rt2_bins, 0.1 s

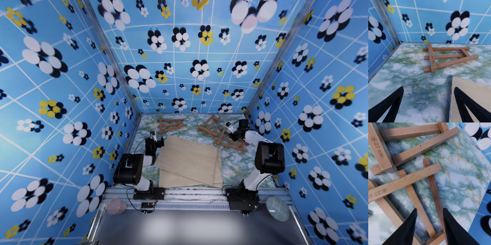R 424 -329 83, 50 7 -86, 55 -80 25, 49. L 385 308 99, 93 5 -38, 5 -100 0, 92. Camera -114 48 905, 64 3 -77, 1 -100 -3

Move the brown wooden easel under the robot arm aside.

0 129 127 127 127 144 142 123 128 128 128 128 128 128 0
